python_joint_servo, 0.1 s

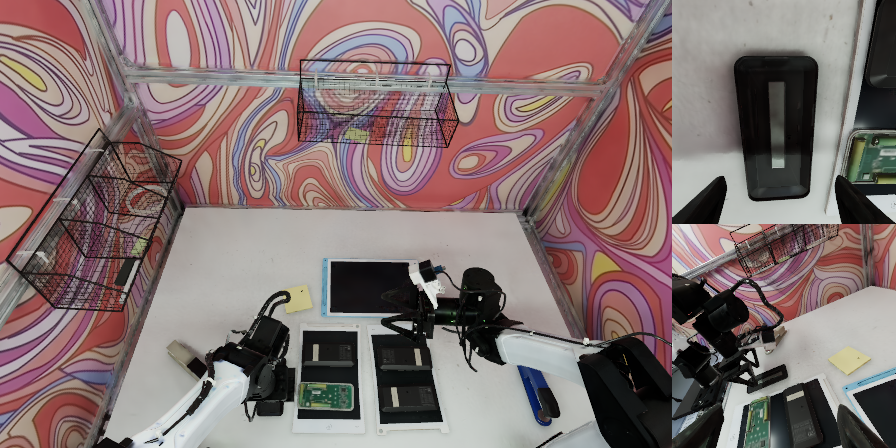R joints 23 90 38 39 -60 10, 290 -28 196, 13 98 -12, 91 -16 -38, 80. L joints -24 68 34 -46 0 -23, 181 226 45, 15 -7 -99, -1 -100 7, 75. Camera -87 114 894, 66 -4 -75, -3 -100 3
right.servo_j([0.406, 1.576, 0.664, 0.675, -1.041, 0.180])
right.gripper.move(0.080)
left.servo_j([-0.417, 1.179, 0.588, -0.806, -0.006, -0.398])
left.gripper.move(0.075)

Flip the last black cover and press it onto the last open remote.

right.servo_j([0.351, 1.633, 0.632, 0.992, -1.225, 0.017])
left.servo_j([-0.421, 1.189, 0.588, -0.801, 0.003, -0.404])
